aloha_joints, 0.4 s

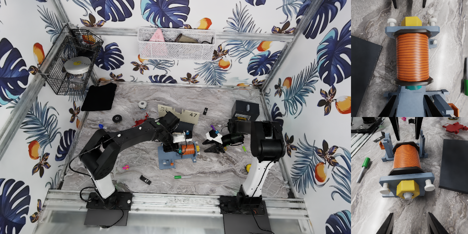R joints 2 114 59 -50 -61 -101, 274 -149 50, -15 87 -46, 99 12 -10, 43. L joints -42 101 68 -37 18 36, 253 6 84, 4 -44 -90, -99 -15 3, 33. Camera -144 17 936, 56 0 -83, 3 -100 2
[-0.741, 1.758, 1.184, -0.647, 0.308, 0.625, 0.36, 0.031, 1.994, 1.037, -0.876, -1.061, -1.766, 0.46]

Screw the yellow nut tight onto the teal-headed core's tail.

[-0.745, 1.777, 1.174, -0.644, 0.323, 0.610, 0.35, 0.040, 1.848, 0.821, -0.467, -1.110, -1.825, 0.48]
